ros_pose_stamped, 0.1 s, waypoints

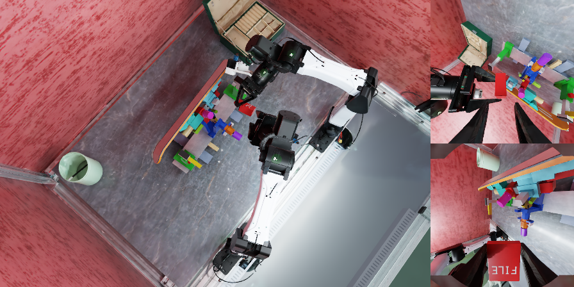R 315 -78 278, 9 82 -57, 9 -58 -81, 49. L 233 -52 313, 63 -35 -70, -18 80 -57, 39. Camera 149 255 1323, 13 -16 -98, -77 -64 0
right_pose: {position: {x: 0.3151, y: -0.0779, z: 0.2776}, orientation: {x: -0.886, y: -0.018, z: -0.061, w: 0.460}}
right_gripper: {position: 0.0494}
left_pose: {position: {x: 0.2330, y: -0.0516, z: 0.3129}, orientation: {x: -0.185, y: 0.902, z: -0.252, w: 0.296}}
left_gripper: {position: 0.0389}

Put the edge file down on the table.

right_pose: {position: {x: 0.3149, y: -0.0779, z: 0.2775}, orientation: {x: -0.886, y: -0.018, z: -0.060, w: 0.460}}
right_gripper: {position: 0.0082}
left_pose: {position: {x: 0.2498, y: -0.0601, z: 0.2985}, orientation: {x: -0.180, y: 0.903, z: -0.255, w: 0.296}}
left_gripper: {position: 0.0398}
